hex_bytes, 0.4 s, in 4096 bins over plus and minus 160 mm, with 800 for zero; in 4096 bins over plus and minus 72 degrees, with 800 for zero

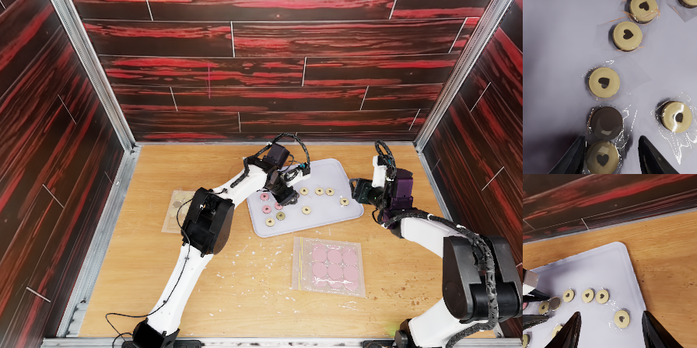R 305 761 573, -21 49 84, 95 30 6, 53. L 100 876 604, 49 85 17, 43 -7 -90, 46. Camera 899, 0 78 63, 100 0 0

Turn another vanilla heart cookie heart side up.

8008008008008008006548697E77B880D81B817795
